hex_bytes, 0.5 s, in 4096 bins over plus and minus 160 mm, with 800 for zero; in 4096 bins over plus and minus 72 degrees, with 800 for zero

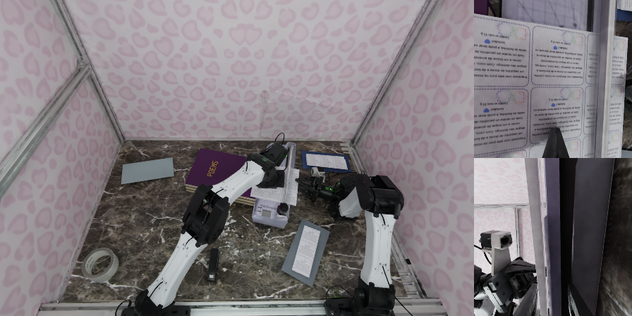R 275 831 577, -92 2 39, 1 100 -3, 31. L 175 812 558, 34 88 32, 94 -28 -21, 0. Camera 889, 2 76 65, 100 -3 0

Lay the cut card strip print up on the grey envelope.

8037F07F48038057F7FFF800800800800800800FFF
